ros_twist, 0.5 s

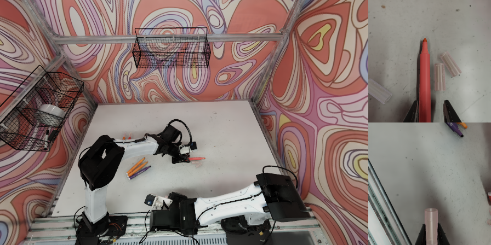R 75 13 81, 53 29 -80, 83 -39 40, 14. L 287 -72 31, -2 -65 -76, -100 -2 4, 27. Camera -86 -45 792, 63 -2 -78, -4 -100 -1

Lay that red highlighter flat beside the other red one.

right_twist: {linear: {x: 0.000, y: 0.000, z: 0.000}, angular: {x: 0.00, y: 0.00, z: 0.00}}
right_gripper: {position: 0.000}
left_twist: {linear: {x: -0.001, y: 0.001, z: -0.015}, angular: {x: -0.01, y: 0.00, z: 0.00}}
left_gripper: {position: 0.027}
